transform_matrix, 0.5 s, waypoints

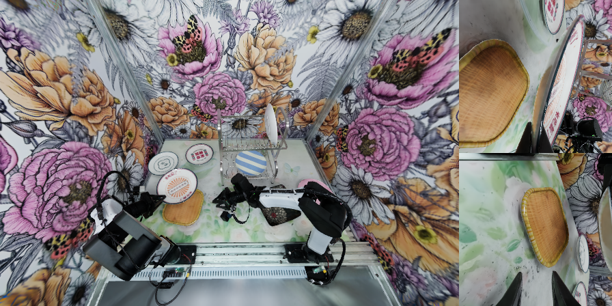R 202 117 93, -6 85 -52, 41 49 77, 31. L 210 367 148, 63 -57 -52, 38 -36 85, 6. Camera -65 57 796, 65 -1 -76, -1 -100 0
right matrix: -0.912 0.406 -0.061 0.202 0.163 0.494 0.854 0.117 0.377 0.769 -0.516 0.093; gripper: 0.031
left matrix: 0.675 0.379 0.633 0.210 0.738 -0.355 -0.574 0.367 0.007 0.854 -0.520 0.148; gripper: 0.006

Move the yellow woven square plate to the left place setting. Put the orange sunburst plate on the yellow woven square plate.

right matrix: -0.469 0.877 0.108 0.211 0.396 0.099 0.913 0.004 0.790 0.471 -0.394 0.116
left matrix: 0.748 0.368 0.552 0.166 0.663 -0.405 -0.629 0.370 -0.008 0.837 -0.547 0.052; gripper: 0.000
